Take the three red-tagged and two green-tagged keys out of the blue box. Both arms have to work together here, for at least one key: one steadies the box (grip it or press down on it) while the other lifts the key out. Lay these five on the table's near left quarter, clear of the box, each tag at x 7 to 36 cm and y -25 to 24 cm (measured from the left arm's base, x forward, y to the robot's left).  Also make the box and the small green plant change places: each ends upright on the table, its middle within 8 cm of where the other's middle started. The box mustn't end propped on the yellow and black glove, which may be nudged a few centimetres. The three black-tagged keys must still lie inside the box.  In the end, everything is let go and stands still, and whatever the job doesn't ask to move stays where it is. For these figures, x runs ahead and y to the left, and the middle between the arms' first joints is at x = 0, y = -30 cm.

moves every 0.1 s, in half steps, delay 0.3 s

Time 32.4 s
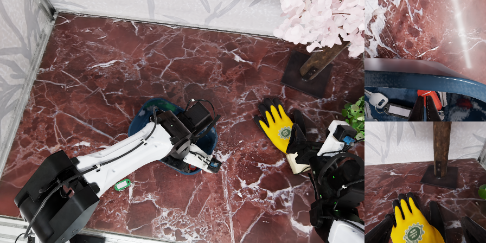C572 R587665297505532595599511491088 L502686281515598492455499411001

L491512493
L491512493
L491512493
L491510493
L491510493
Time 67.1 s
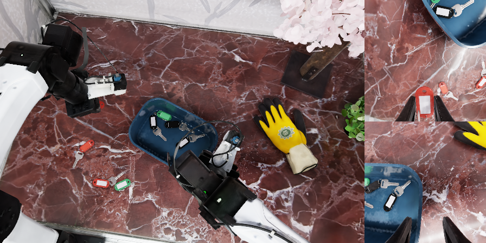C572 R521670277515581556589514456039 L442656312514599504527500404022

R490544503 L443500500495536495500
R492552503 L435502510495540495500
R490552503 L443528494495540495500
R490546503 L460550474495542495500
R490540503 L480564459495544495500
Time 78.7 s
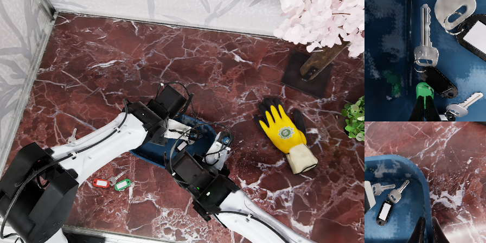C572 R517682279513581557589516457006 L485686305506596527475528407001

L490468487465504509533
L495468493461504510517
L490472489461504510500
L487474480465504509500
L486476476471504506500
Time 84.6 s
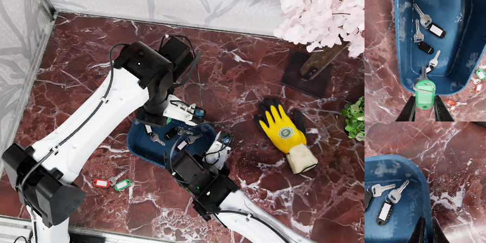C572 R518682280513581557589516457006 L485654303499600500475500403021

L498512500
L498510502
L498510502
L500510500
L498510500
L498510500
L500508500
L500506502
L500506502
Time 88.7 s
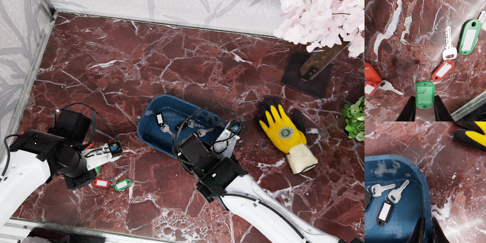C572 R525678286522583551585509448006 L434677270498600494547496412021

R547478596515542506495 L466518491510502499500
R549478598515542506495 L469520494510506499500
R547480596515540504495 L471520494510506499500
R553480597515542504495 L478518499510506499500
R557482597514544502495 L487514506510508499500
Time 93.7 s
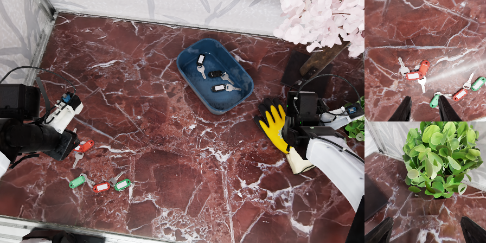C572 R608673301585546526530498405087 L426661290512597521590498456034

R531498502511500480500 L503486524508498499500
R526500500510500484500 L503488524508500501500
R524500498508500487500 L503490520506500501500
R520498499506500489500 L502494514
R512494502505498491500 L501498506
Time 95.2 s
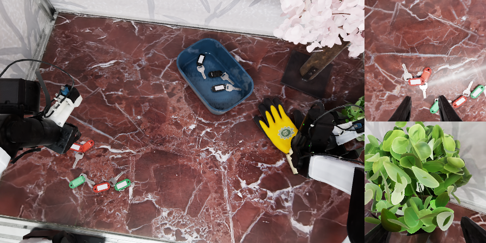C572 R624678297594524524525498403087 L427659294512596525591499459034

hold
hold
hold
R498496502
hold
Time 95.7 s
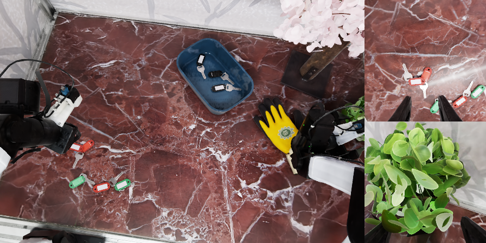C572 R624678296594523524525498403087 L427659294512596525591499459034

hold
R499496504
R500496502
R500496502
R500496502
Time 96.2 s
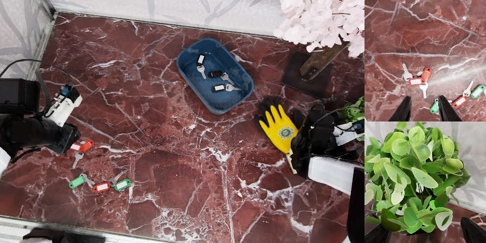C572 R624678296594523525526498403087 L427659294512596525591499459034

R508500503502502500500
R517506506502506500500
R523510507502506500500
R526514510502506500500
R524520511
R522524511
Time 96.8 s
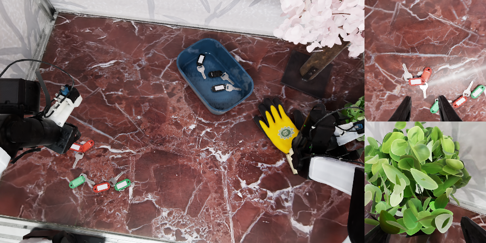C572 R625678297594523525526499403087 L427659294512596525591499459034

R522522511
R522518513
R522518513
R520518513
R524522515
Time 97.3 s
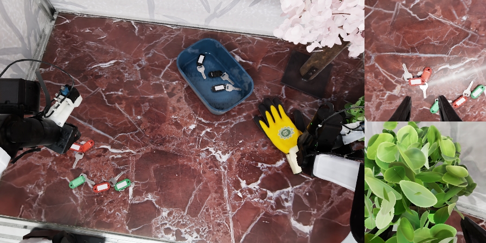C572 R629679297595523523523501403087 L427659294512596525591499459034

R531522516
R531524516
R528522514
R518520513
R510518511
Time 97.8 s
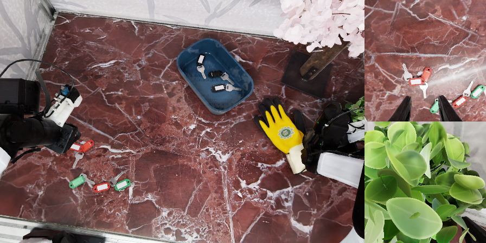C572 R634680298595523523523501403087 L427659294512596525591499459034

R503516510
R501516508
R503516508498500500460
R503516508498500500460
R501516504496500501460
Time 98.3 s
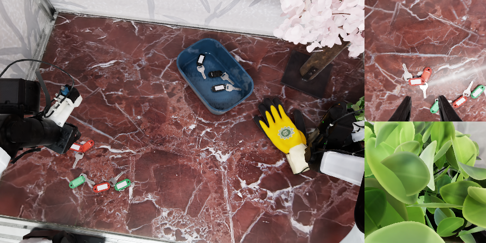C572 R637680299595523523523501403087 L427659294512596525591499459034

R500514502496500503460
R498514498496500503460
R498502498
R498490498
R498476498
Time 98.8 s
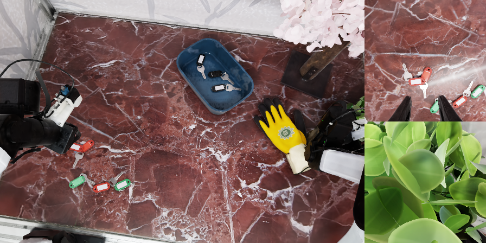C572 R637680300595522522523500403074 L427659294512596525591499459034

R497464496
R497456496
R497448496
R500450498
R502452498506500497490
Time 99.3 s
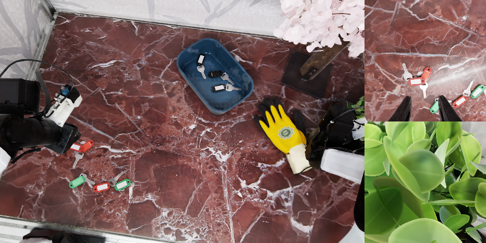C572 R637680300595524522523499403074 L427659294512596525591499459034

R502452500510502497490
R502452500510502497490
R502452500510502497490
R502454500509502495490
R502456500511502494490
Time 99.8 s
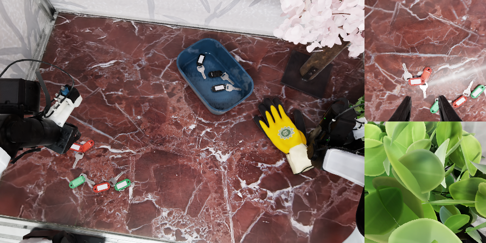C572 R637680300594526522524495403074 L427659294512596525591499459034

R502466500509502495490
R502478498508502497490
R502490498
R502496498
R502496498
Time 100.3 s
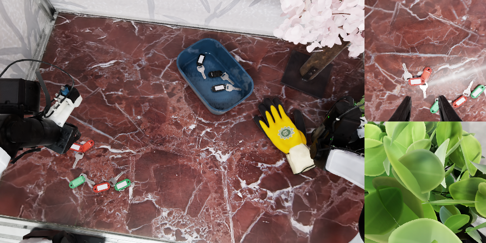C572 R637675300594525524525498403074 L427659294512596525591499459034

hold
hold
hold
hold
hold
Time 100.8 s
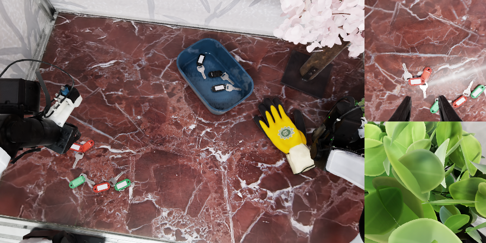C572 R637674300594524524524500403074 L427659294512596525591499459034

R482500501498498500490
R464498501500494500490
R446494504500492500490
R430492508500488500490
R429488510502488500490
R432490504500488500490
R439486497498490502490
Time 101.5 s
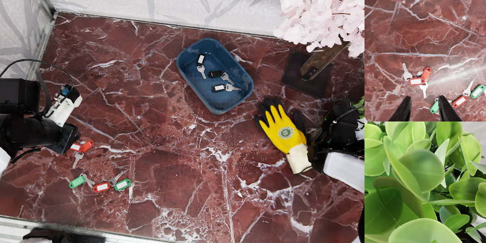C572 R633673299594523525526499403074 L427659294512596525591499459034

R438482493498490502490
R431468486498488502490
R424458481498484500490
R415450474496482501490
R411446473494482501490
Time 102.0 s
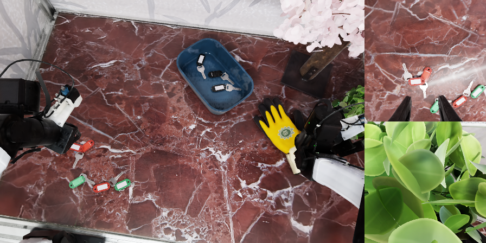C572 R621668300592522533534500406074 L427659294512596525591499459034

R398444468492480501490
R390448464490478499490
R394470465486478500490
R404490468484480498490
R415506472483484496490
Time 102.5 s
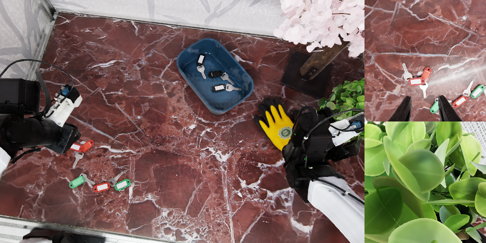C572 R603653296586520546546505411074 L427659294512596525591499459034

R438512477483490496490
R435514481488490498490
R429512484492488497490
R411506489496484499490
R428502494498488498490
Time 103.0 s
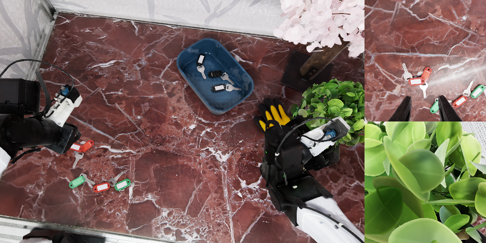C572 R585648291579522558559502419074 L427659294512596525591499459034

R431506496498490498490
R431516496497492496490
R415528496495488495490
R431528496493490493490
R435528495495490493490
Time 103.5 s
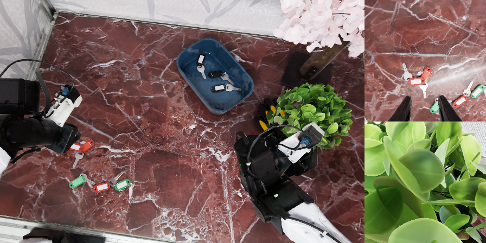C572 R570649289572523566567503426074 L427659294512596525591499459034

R432526494497490492490
R417526496497488492490
R429524496495490493490
R433524496497490490490
R432526492497490490490
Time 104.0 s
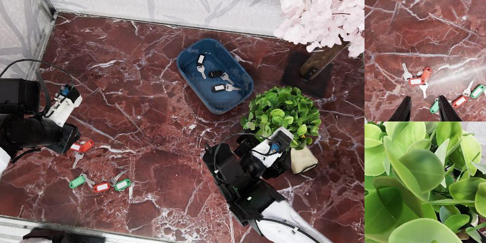C572 R555653289564524573575503433074 L427659294512596525591499459034

R418530492496486488490
R430524494496490488490
R432524494496490488490
R432524494498490488490
R420528492498486486490
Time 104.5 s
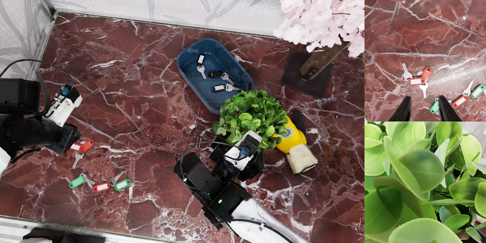C572 R539657288556525579581504442074 L427659294512596525591499459034

R434526490496488486490
R432526492498488488490
R426526495498488488490
R414532494498486488490
R428530492498488488490
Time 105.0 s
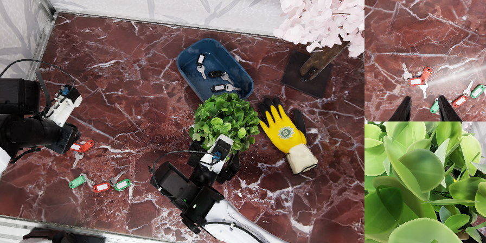C572 R525661288548525584586504450074 L427659294512596525591499459034

R430528492498488488490
R428530492500486488490
R412534495500484488490
R428532492498486486490
R426534493498484486490
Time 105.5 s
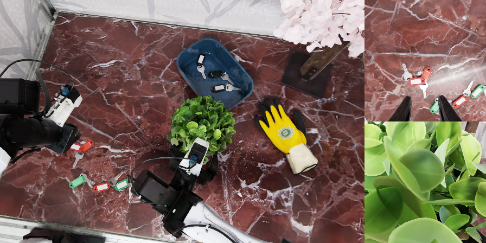C572 R511665287540525588590504457074 L427659294512596525591499459034

R426538495498484488490
R437538495498486488490
R450556493496490488490
R465570493496494488490
R477574495497496490490
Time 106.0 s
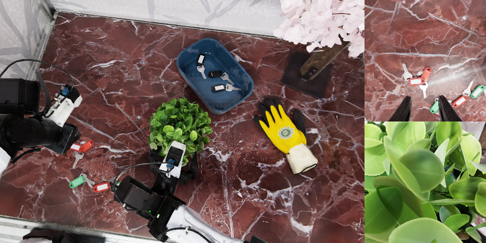C572 R498669287532523592594504466074 L427659294512596525591499459034

R483572494497498490490
R489558492497498490490
R489550492497498492490
R491538491497498492490
R491532491497498492490
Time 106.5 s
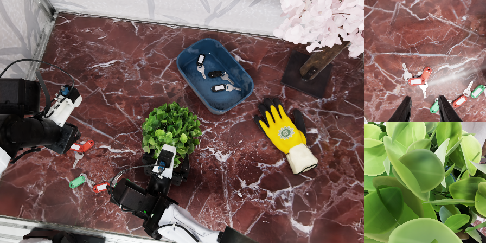C572 R494677287530523593595503469074 L427659294512596525591499459034

R491528491497498492490
R491528491497498490490
R493528491497498490515
R493528491497498490515
R495526491497498490513
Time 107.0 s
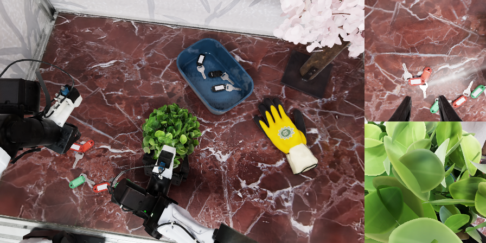C572 R493679287530523593595503469074 L427659294512596525591499459034

R499522492495498493500
R503516493495498493500
R504508497
R500502486
R494498475
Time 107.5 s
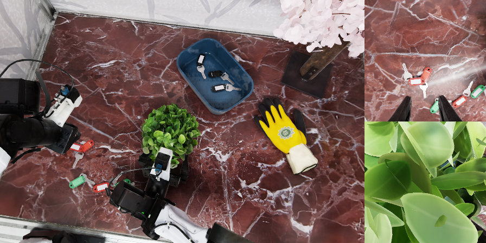C572 R492682287530522593595501469087 L427659294512596525591499459034

R488492461
R487486455
R490484445
R493482436
R494470432499498494460
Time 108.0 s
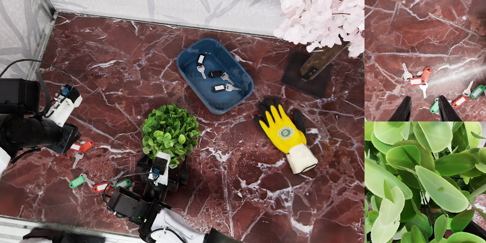C572 R490682283529523593596499471087 L427659294512596525591499459034

R502462429498492488460
R507436426495480481472
R503400427495470479491
R507372452493462481495
R506364483492458485500
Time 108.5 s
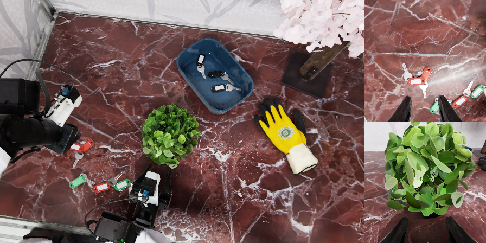C572 R484678270524524594597499475046 L427659294512596525591499459034

R516390526482458485500
R516416554471458484500
R517442574469460484500
R518456578470460486500
R516468570472458486500
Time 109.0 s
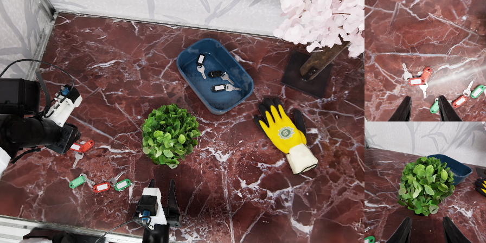C572 R488657262506527596599487498039 L427659294512596525591499459034

R504480542478466491500
R506476542479466495500
R509470547479466497500
R517456562477464497500
R514448551484472502500
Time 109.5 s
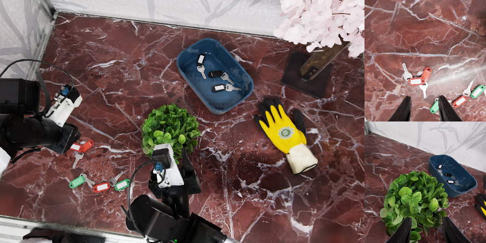C572 R495650278496543590597479515039 L427659294512596525591499459034

R507450547484468502500
R505462548480464501500
R511466559478462499500
R515480573480468499500
R506506570477466495500
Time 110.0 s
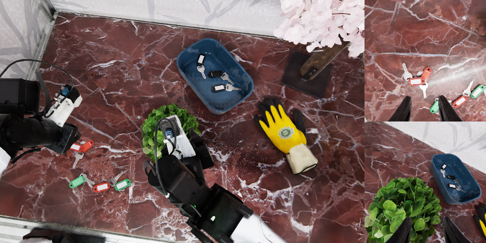C572 R500647289487556582593478529039 L427659294512596525591499459034

R501526564475466494500
R499540561475470494500
R497540561479474497500
R493540562484478498500
R492526542488482502500
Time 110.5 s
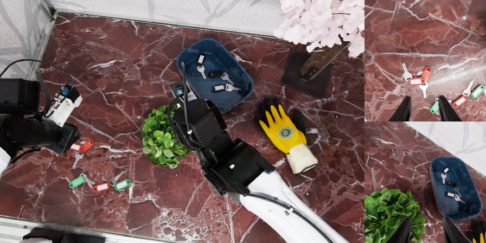C572 R506646305481567572588480542039 L427659294512596525591499459034

R492528542490484501500
R493530548490484501500
R493536562490484503500
R497532549492488503500
R500532538492488501500
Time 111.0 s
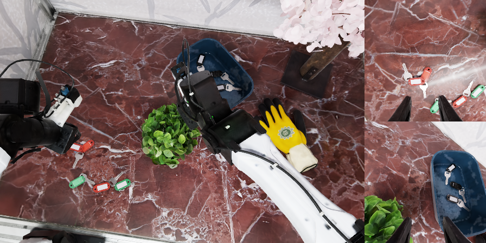C572 R507656316480576562584481550039 L427659294512596525591499459034

R495520533494488503500
R489512538495488505500
R495514533495490505500
R498514527495490505500
R501512520495492505500
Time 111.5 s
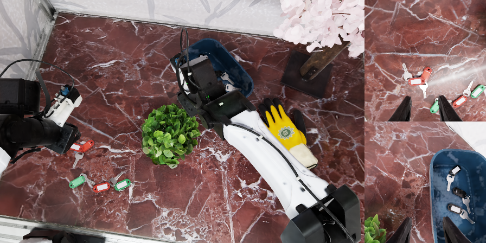C572 R507664325480580557582482554039 L427659294512596525591499459034

R498504514497492507500
R496500515499492506500
R496500515499492506500
R495502519499492506500
R497504521499492506500
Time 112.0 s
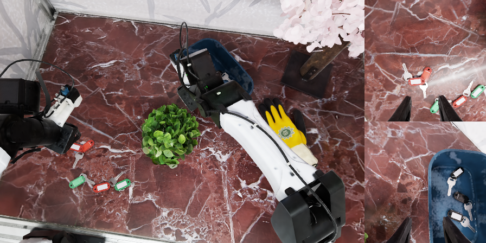C572 R507668329480582554581483556039 L427659294512596525591499459034

R498504516497494507500
R500500512499494506500
R499496508499494506500
R497492507501494508500
R497492507501494508500
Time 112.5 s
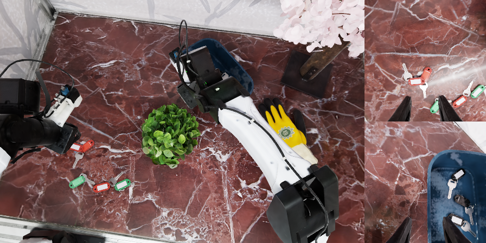C572 R507670331480583553581483557039 L427659294512596525591499459034

R497492508501494508500
R497492508501494508500
R497492508501496506500
R495492507503496506500
R493492505
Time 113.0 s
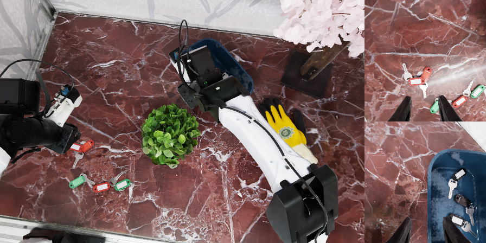C572 R507670331479583552580484558039 L427659294512596525591499459034

R494494503
hold
hold
hold
hold
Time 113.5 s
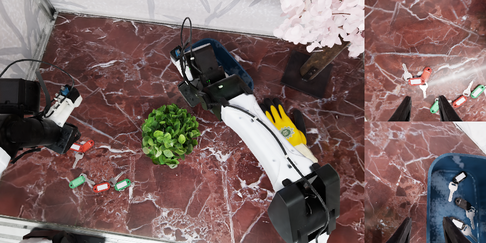C572 R507669332476582552579486559039 L427659294512596525591499459034

R503514504
R505526509
R508540511
R510558511496502499500
R511568504493502497500
R510572501493502497500
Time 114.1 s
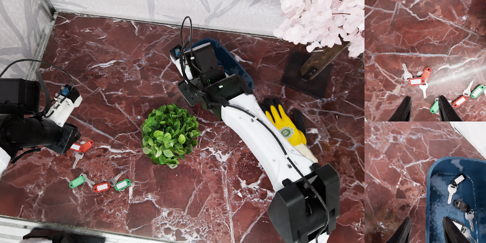C572 R506669334475581553579485559039 L427659294512596525591499459034

R508562497
R506552499
R506536501
R504526499
R506522497498500498470
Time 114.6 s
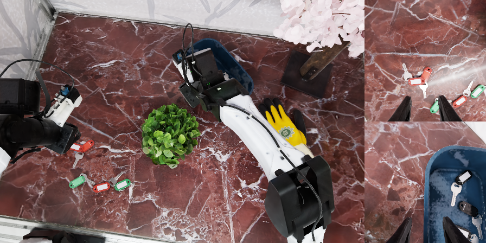C572 R508678335476582553580486559039 L427659294512596525591499459034

R505522493496500499470
R505524493495500497485
R505524491
R505522493
R505518493
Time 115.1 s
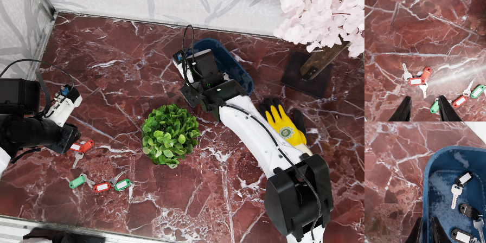C572 R508679336476581554580485558010 L427659294512596525591499459034

R504510497498500498490
R502502500500500500490
R500500500500500500495
R500500500500500500495
R500498500500500500495
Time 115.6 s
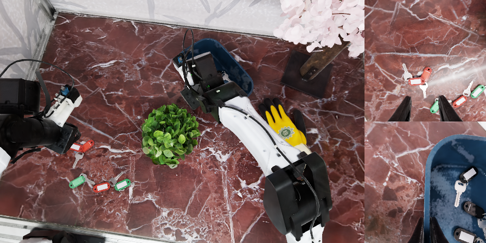C572 R508681335477582552580485559005 L427659294512596525591499459034

R500480500
R500464500
R500436500
R500410500
R499406504
R499410508507502503495
R499430506507502503495
R501444506507502503495
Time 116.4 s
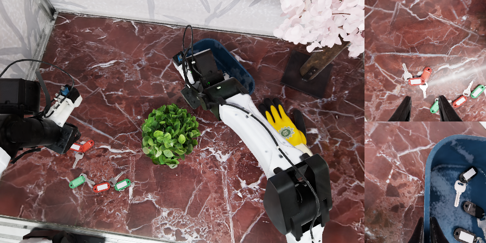C572 R509678334477584549579486560005 L427659294512596525591499459034

R499444508508502503495
R496442513511502504495
R496440515513502504495
R494440517513502506495
R494444515513502504495
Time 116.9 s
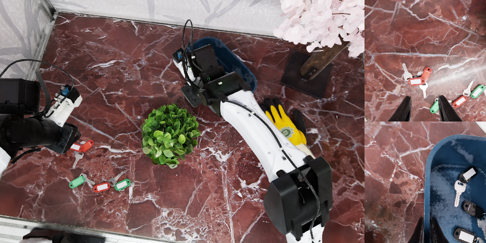C572 R509675333478586547579487560005 L427659294512596525591499459034

R497454510511500504495
R499464506508500503495
R498470502507500503495
R498476502
R500486502
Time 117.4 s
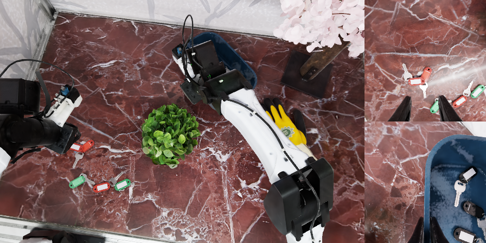C572 R508672334477584549579487559005 L427659294512596525591499459034

hold
R500506500
R500510500
R500510500
R500510498
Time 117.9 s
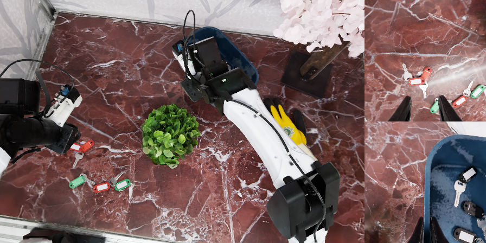C572 R508667335476582552580486559005 L427659294512596525591499459034

R502510498
R502510498
R502508498
R500506500
R500504500
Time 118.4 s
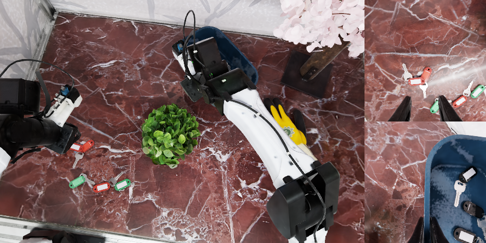C572 R508667335476582552580486559005 L427659294512596525591499459034

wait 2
R517496489500502498495
R533490479500504498495
R552480466500508498495
R562460465502510502495
R564444468508510503495
